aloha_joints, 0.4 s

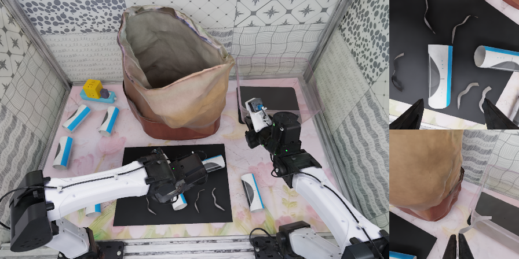R joints 11 61 37 1 -10 -13, 352 -207 215, 85 34 -40, 42 -90 13, 2. L joints -67 93 71 -57 -18 -91, 180 28 121, 33 -4 -94, 42 -89 19, 74. Camera -88 -40 850, 54 1 -84, -3 -100 -3
[-1.170, 1.616, 1.239, -1.003, -0.323, -1.592, 0.84, 0.184, 1.068, 0.653, 0.016, -0.169, -0.223, 0.02]

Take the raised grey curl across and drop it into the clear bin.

[-1.276, 1.736, 1.267, -1.112, -0.519, -1.677, 0.85, 0.014, 1.461, 1.017, -0.001, -0.011, -0.053, 0.01]
